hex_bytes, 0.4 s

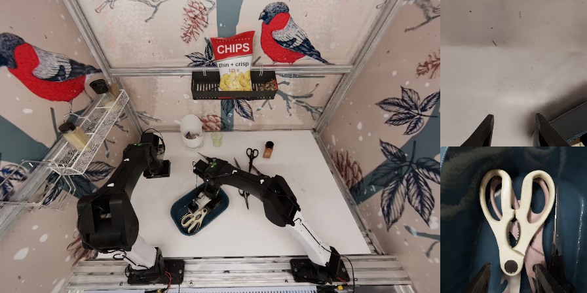R -74 758 276, -30 88 -37, -75 2 66, 44. L -266 673 399, 0 98 22, 100 -2 8, 43. Camera 796, -1 77 64, 100 1 0

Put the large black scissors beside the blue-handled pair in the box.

8067863F776B781AE17918008008008008008007DE
